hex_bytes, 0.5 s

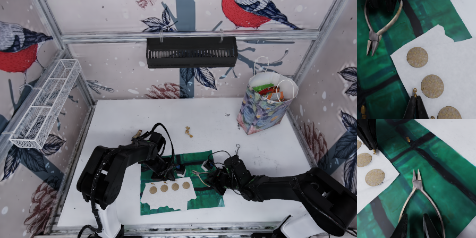R 123 862 372, -62 68 39, 53 1 85, 22. L -35 862 375, 54 82 -18, -32 0 -95, 4. Camera 886, -1 77 64, 100 1 0

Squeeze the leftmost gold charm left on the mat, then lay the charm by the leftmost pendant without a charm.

80B7ED7FC800800800C388048017FC80A7FB800FE8
